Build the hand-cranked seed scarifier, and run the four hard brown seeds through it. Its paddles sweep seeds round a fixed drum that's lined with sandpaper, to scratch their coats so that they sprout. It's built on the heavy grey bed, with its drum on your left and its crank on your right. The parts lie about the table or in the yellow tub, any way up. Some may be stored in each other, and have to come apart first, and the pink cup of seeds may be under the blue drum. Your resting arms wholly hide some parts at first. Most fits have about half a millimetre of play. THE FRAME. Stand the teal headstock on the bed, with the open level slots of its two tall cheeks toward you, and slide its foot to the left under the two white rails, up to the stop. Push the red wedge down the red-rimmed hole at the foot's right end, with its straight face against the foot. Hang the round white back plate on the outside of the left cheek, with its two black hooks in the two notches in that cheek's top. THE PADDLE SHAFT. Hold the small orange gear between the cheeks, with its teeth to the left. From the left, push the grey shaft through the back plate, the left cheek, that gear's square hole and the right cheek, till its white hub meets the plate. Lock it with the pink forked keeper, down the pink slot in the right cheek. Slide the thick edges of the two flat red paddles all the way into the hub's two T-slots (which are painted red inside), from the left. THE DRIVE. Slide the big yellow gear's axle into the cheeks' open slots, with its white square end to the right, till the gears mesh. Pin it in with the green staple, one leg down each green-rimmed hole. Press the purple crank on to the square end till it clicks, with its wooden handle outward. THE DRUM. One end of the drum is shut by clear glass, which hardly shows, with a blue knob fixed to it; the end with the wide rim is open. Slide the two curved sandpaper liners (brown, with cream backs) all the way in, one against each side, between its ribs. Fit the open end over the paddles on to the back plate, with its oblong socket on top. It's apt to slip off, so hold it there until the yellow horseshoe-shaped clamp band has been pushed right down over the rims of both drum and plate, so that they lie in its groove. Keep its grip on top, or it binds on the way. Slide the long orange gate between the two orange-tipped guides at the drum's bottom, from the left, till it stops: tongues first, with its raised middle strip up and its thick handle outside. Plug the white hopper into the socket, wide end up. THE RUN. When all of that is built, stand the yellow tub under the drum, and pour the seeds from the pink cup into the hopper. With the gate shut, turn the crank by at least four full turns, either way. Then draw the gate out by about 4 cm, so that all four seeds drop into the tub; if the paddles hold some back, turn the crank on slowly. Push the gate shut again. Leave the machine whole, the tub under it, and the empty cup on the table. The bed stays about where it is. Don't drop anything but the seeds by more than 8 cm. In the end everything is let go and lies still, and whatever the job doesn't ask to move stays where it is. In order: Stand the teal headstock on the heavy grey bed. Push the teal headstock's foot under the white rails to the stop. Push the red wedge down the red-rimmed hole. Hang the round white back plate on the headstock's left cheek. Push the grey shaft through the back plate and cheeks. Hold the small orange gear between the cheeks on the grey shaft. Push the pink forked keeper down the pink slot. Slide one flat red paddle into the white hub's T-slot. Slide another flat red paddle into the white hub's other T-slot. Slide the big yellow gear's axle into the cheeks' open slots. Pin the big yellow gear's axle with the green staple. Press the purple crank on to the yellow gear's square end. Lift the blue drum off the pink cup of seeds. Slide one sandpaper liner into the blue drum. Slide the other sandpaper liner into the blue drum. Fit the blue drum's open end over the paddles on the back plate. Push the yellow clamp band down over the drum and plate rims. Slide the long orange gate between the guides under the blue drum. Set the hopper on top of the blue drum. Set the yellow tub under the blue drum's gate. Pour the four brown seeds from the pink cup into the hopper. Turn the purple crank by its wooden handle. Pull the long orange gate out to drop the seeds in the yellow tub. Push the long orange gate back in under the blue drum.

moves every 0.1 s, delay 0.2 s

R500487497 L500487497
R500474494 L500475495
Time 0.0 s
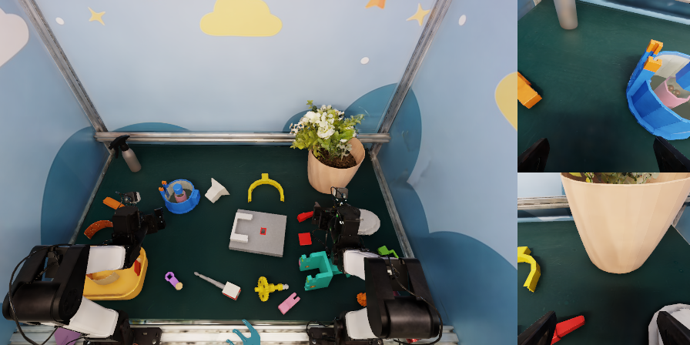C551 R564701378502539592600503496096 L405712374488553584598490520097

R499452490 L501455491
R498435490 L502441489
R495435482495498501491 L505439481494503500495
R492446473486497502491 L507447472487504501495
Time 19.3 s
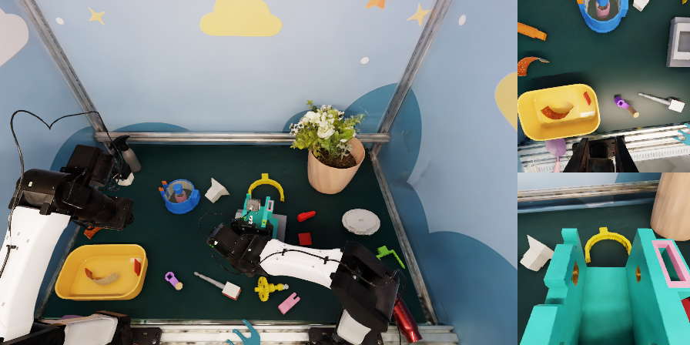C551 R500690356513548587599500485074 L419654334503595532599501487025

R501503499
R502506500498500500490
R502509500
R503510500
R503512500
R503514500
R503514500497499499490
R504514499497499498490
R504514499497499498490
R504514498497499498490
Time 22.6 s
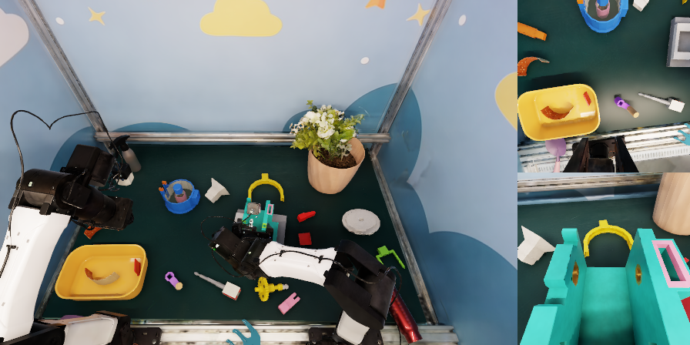C551 R500695356513549586599499485074 L419654334503595532599501487025

R500504500
R500504500
R500504499
R500504499
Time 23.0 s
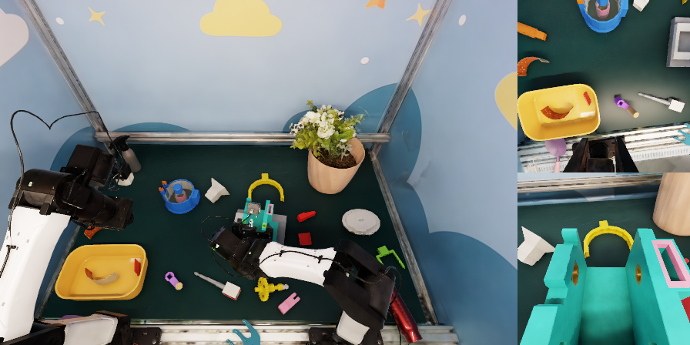C551 R500695356513549586599499485074 L419654334503595532599501487025

R500503499
R500503499
R500503499
R500503499
R500503499
R500503499
R500503499
R500503499
R500503499
R500500500500500500490
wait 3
R500500500500500500514
R500500500500500500510
R500500500500500500509
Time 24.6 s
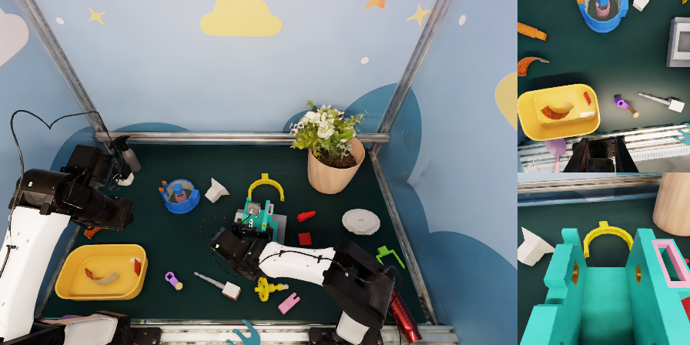C551 R500696356513549586599499485074 L419654334504595532599501487025

R500497500
R499494501
R500495501
R499495501
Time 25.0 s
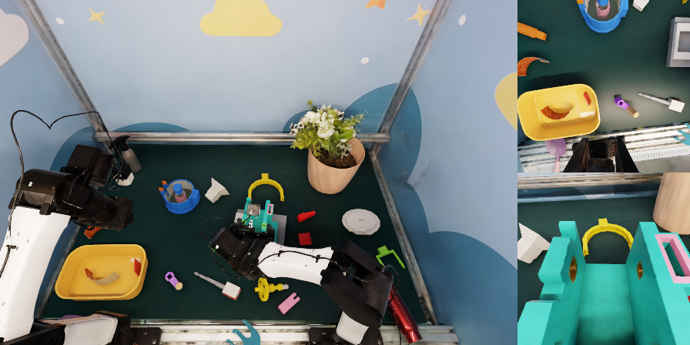C551 R500697356514549586599498485084 L419654334504595532599501487025

R499495501
R499495501
R499495501
R499495501
R499495501
R499495501
R499495501
R499495501
R499496501
R500496501
R500498500
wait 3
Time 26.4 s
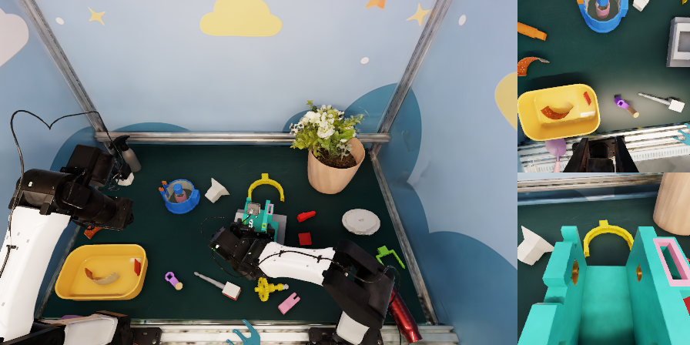C551 R500696356513549586599499485084 L419654334504595532599501487025

R498496493
R496491485
R496487477
R496486471
R500489472
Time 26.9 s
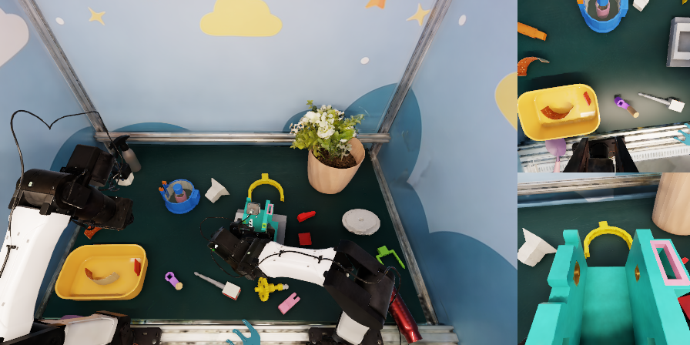C551 R499694355513549586599501485084 L419654334504595532599501487025

R503492475
R505496483499501497500
R506500489499500497500
R506502494500500497500
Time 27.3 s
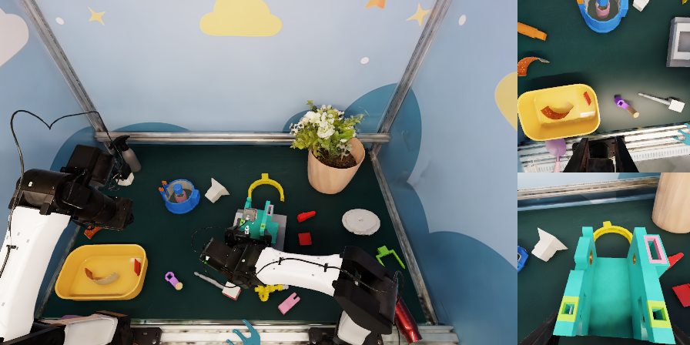C551 R497689347512549587599502486084 L419654334504595532599501487025

R504502495500500497500
R512498487496499497500
R520493478493499498500
R529488471487499499500
